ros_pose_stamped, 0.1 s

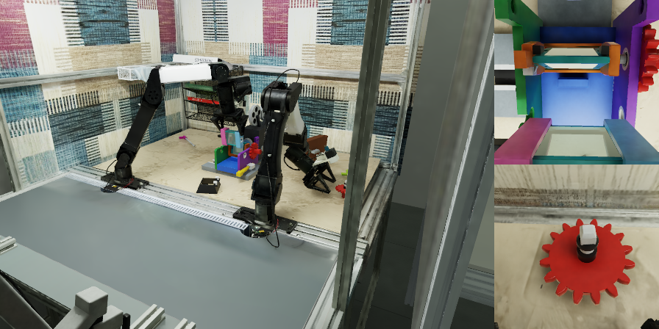R 287 -430 37, 6 -83 -56, -100 -5 -3, 93. L 273 -25 187, 26 -1 -96, -3 -100 0, 87. Camera -864 -705 576, 82 44 -37, 47 -88 0
right_pose: {position: {x: 0.2871, y: -0.4296, z: 0.0369}, orientation: {x: 0.634, y: -0.615, z: 0.348, w: 0.313}}
right_gripper: {position: 0.0928}
left_pose: {position: {x: 0.2734, y: -0.0253, z: 0.1871}, orientation: {x: 0.991, y: -0.013, z: 0.132, w: 0.002}}
left_gripper: {position: 0.0869}

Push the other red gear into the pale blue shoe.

right_pose: {position: {x: 0.2774, y: -0.4400, z: 0.0379}, orientation: {x: 0.619, y: -0.606, z: 0.357, w: 0.350}}
right_gripper: {position: 0.0936}
left_gripper: {position: 0.0738}
